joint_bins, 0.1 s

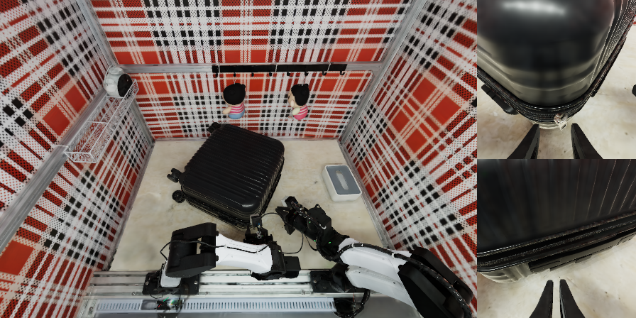R joints 37 61 6 32 -5 -4, 240 -107 111, 69 62 -37, 67 -74 1, 9. L joints -87 111 70 -63 -63 -105, 165 3 118, 88 15 -45, 16 -99 0, 31. Camera -121 55 878, 64 0 -77, -1 -100 -1

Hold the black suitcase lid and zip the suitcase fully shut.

130 127 129 125 131 129 27 127 128 129 126 127 125 90
